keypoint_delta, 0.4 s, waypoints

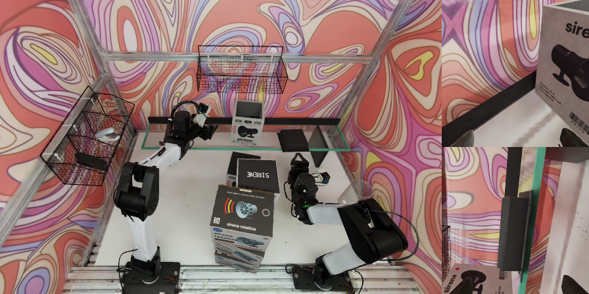R 325 711 546, 20 6 98, 9 99 -8, 72. L -43 633 705, 59 23 78, 79 6 -61, 69. Camera 881, 0 75 66, 100 0 0

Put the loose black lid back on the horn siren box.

R502502501504486497487496507 L500500500504500497496499503
